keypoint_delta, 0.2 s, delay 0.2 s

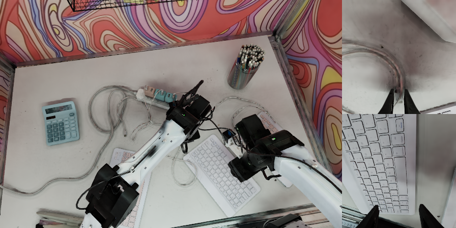R 224 727 85, -6 99 -9, 85 10 52, 57. L 37 778 202, 2 100 9, 96 -4 29, 14. Camera 792, 0 94 35, 100 0 0

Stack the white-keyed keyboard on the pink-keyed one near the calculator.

R504510516485493490484504504 L499469502532494518501504506
